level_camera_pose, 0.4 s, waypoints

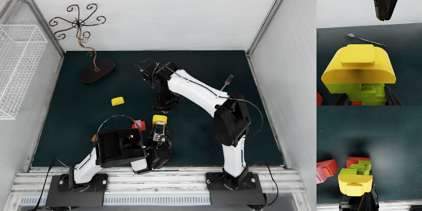R 23 723 389, 0 100 0, 100 0 -5, 0. L 3 819 357, 11 14 98, 99 3 -12, 46. Camera 861, -1 87 50, 100 1 0
R506681347500600500600500495000 L501705339511514598599503488046

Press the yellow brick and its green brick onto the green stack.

R498683343501600500599499490000 L501705339511514598599502488042
